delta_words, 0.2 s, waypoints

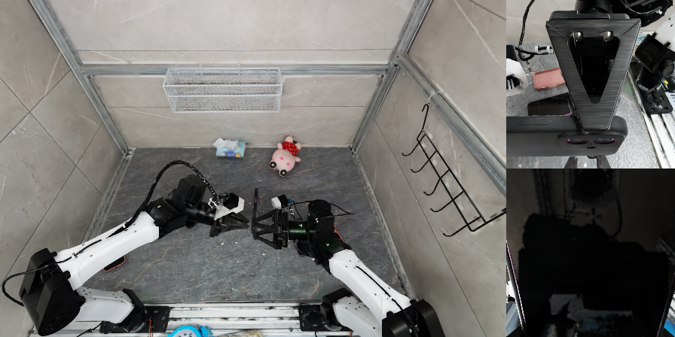R 15 660 314, -99 9 8, 9 100 -4, 74. L -25 642 323, 92 39 -7, -7 -1 -100, 14. Camera 888, 0 77 64, 100 0 0

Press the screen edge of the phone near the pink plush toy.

R right 0 close 13 L right 5 up 2 near 2 tipaway 0 close 1
